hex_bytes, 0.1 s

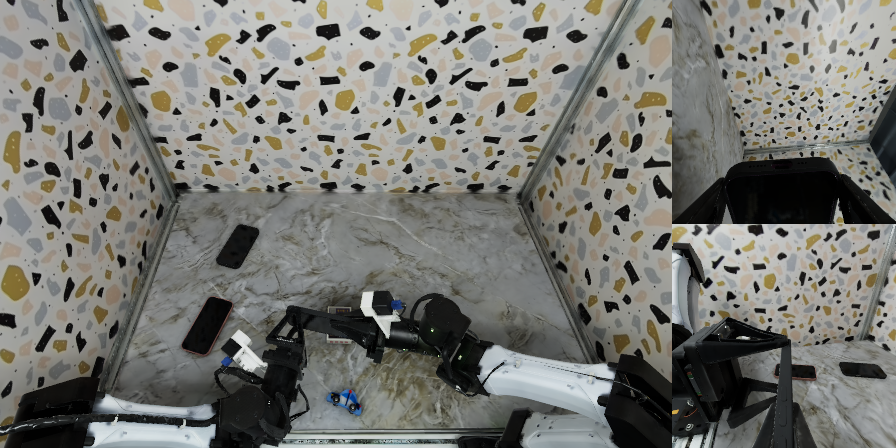R 13 637 313, -98 1 20, 20 -2 98, 9. L -67 659 320, 19 -8 98, 0 -100 -8, 74. Camera 889, 1 76 65, 100 -1 0

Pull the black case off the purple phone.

7F680A8047B37EC804FFF7FB7FC7FB80080C7EB0DB
